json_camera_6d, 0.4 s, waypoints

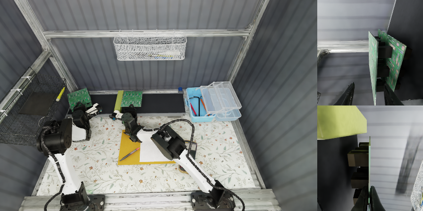R -173 5 1010, -8 -72 69, 0 -69 -72, 2. L -491 4 993, -44 -64 63, 4 69 73, 41. Camera 891, -1 -63 -78
{"right": {"position": [-0.173, 0.005, 1.010], "rotation": [-0.997, 0.059, -0.051, -0.004, -0.692, -0.722], "gripper": 0.002}, "left": {"position": [-0.491, 0.004, 0.993], "rotation": [0.897, -0.348, 0.274, 0.044, 0.686, 0.726], "gripper": 0.041}}

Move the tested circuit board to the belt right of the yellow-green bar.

{"right": {"position": [-0.173, 0.018, 1.023], "rotation": [-0.996, 0.073, -0.047, -0.018, -0.701, -0.713], "gripper": 0.000}, "left": {"position": [-0.491, 0.004, 0.993], "rotation": [0.897, -0.346, 0.276, 0.042, 0.687, 0.725], "gripper": 0.042}}
